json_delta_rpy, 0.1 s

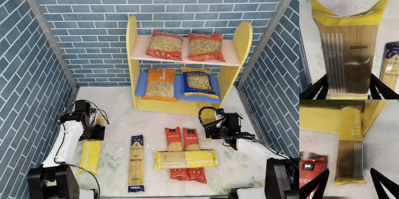R 349 -294 69, 63 2 -78, 3 -100 0, 91. L 286 329 127, 24 0 -97, 1 -100 0, 80. Camera -114 59 882, 64 0 -77, -1 -100 -1

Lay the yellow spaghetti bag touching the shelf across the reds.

{"right": {"position": {"x": 6.5, "y": -0.5, "z": -5.3}, "rotation": {"roll": 0.0, "pitch": -1.0, "yaw": -0.9}}, "left": {"grip": 0.75}}
